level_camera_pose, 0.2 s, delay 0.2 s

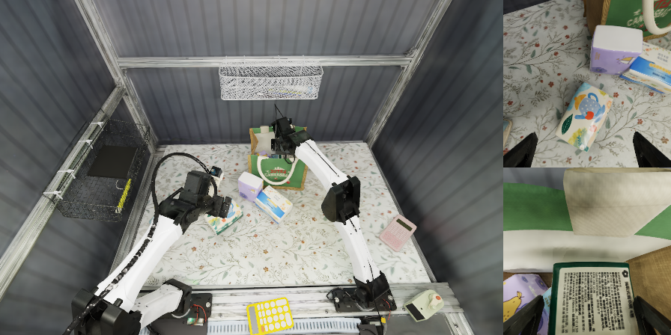R 156 719 702, 16 74 65, 99 -11 -11, 90. L -128 679 413, 23 76 61, 93 1 -36, 90. Camera 881, -1 77 63, 100 1 0
R539680425516574565599489489090 L468670353523576561593501464090

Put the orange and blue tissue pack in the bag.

R540658417511565576599498488090
